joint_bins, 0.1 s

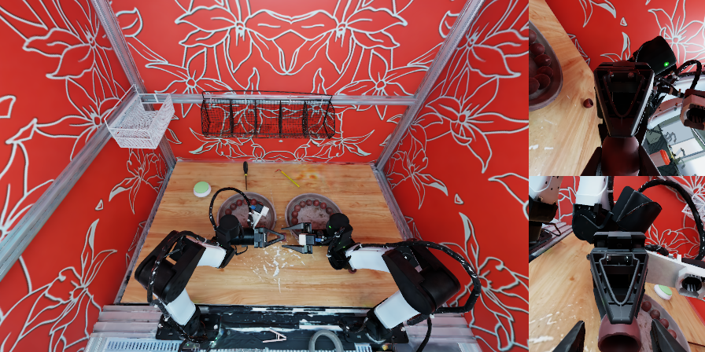R joints 27 94 29 59 -62 -34, 242 -12 165, 1 100 -5, 87 1 49, 51. L joints -27 98 30 66 61 -59, 243 5 165, 1 -100 -1, -49 -1 87, 29. Camera -92 60 861, 66 0 -75, 1 -100 1

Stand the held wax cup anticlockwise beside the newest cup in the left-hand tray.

125 122 125 122 128 126 137 130 123 126 123 127 130 62
